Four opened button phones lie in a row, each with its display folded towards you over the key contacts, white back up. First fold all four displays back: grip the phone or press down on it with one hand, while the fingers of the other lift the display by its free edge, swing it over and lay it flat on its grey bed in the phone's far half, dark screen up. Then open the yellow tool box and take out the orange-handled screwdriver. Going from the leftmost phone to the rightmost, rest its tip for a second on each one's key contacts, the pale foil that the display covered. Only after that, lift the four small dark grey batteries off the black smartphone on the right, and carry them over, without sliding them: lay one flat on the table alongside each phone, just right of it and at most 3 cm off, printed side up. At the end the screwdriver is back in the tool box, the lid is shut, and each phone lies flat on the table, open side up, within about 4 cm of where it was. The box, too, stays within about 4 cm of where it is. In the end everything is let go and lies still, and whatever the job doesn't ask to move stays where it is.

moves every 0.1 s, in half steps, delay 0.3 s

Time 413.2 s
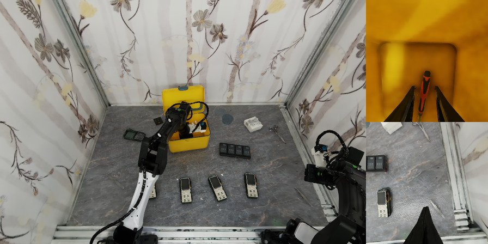C551 R628695338500589546598509483000 L508724400533594503515498401037

hold
L500498500500500500463
L500498500500500500463
L500498500500500500485
L500498500500500500488
L500498500500500500488
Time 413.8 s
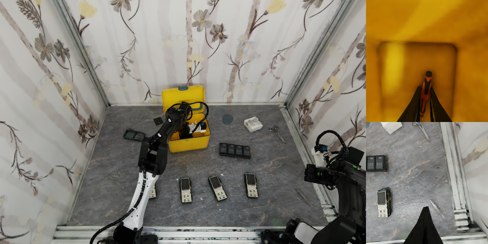C551 R628695338500589546598509483000 L508724400533594503515498401014

L500498500500500500488
L500480500
L498464499
L498436499500500496490
L497418493502500489490
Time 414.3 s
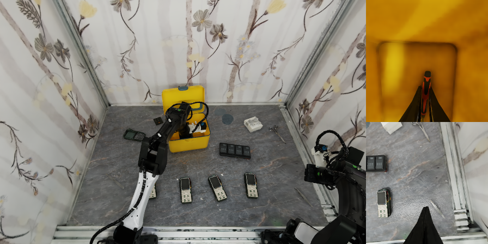C551 R628695338500589546598509483000 L508724400533594503515498401013

L495402485501502482490
L493386477501502475490
L490348478506502466490
L496360488509502470490
